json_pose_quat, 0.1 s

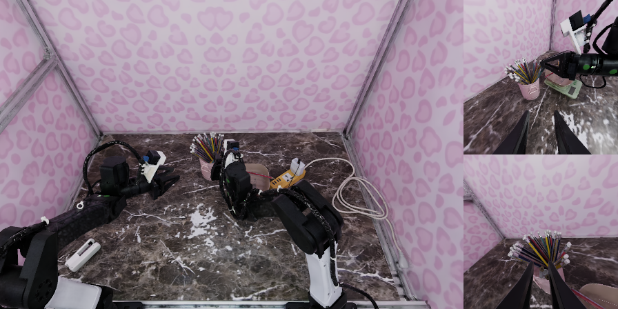R 460 -6 182, 93 37 -9, 33 -90 -28, 23. L 368 137 193, 56 -77 -31, -81 -59 0, 38. Camera -132 -66 886, 64 2 -76, 1 -100 -2
{"right": {"position": [0.460, -0.006, 0.182], "rotation": [0.221, -0.737, -0.033, -0.637], "gripper": 0.023}, "left": {"position": [0.368, 0.137, 0.193], "rotation": [0.267, 0.721, -0.365, 0.525], "gripper": 0.038}}

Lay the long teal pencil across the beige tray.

{"right": {"position": [0.465, -0.005, 0.182], "rotation": [0.222, -0.736, -0.031, -0.639], "gripper": 0.024}, "left": {"position": [0.369, 0.137, 0.194]}}
